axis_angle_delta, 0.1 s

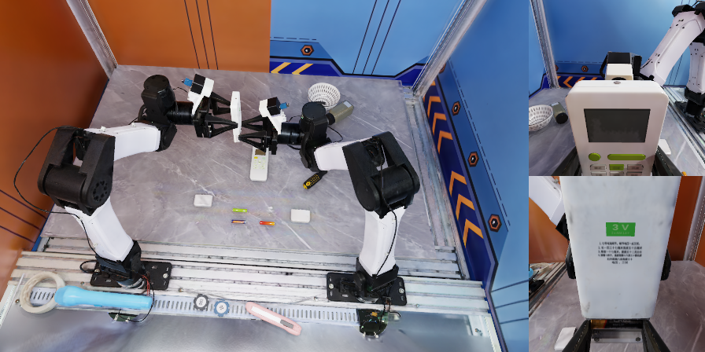R 350 33 193, 2 100 0, 100 -2 -2, 42. L 353 60 245, 0 -100 0, -100 0 4, 54. Camera -162 -40 842, 50 2 -86, 6 -100 1

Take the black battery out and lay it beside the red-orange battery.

right position: 0.5 -0.3 0.0; rotation: -0.08 0.10 0.99 4.5; gripper: 4.0
left position: -0.1 0.0 0.0; rotation: -0.06 -0.80 0.60 0.3; gripper: 1.3
